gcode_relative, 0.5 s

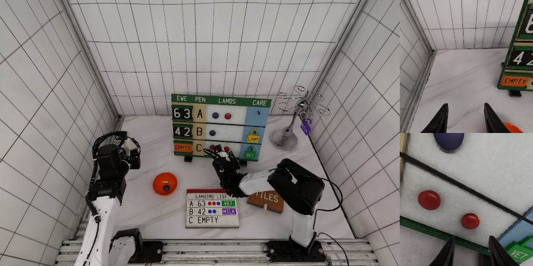R 387 -70 96, 94 -11 -33, 6 -88 47, 43. L 317 327 243, 90 -1 -43, -1 -100 0, 44. Camera -142 57 885, 65 0 -76, 0 -100 -1

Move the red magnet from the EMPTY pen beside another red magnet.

T1 G91 G1 X-0.3 Y0.7 Z0.4 A0.0 B0.0 C0.0 S44.0
T2 G91 G1 X0.0 Y0.0 Z0.0 A0.0 B0.0 C0.0 S43.9
